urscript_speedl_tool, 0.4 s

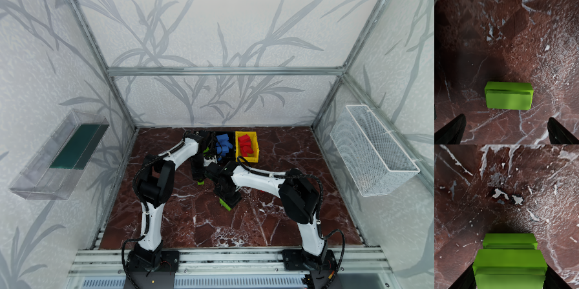R 43 834 356, -1 100 -1, 71 0 -71, 63. L -89 819 494, 0 100 1, 19 1 -98, 87. Camera 884, 0 77 64, 100 0 0

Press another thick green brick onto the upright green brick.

speedl(in_tool([-0.004, 0.001, 0.000, 0.00, 0.00, 0.00]), a=5) # right
rq_move(194) # right
speedl(in_tool([0.008, -0.008, 0.050, 0.02, 0.01, 0.00]), a=5) # left
rq_move(8) # left
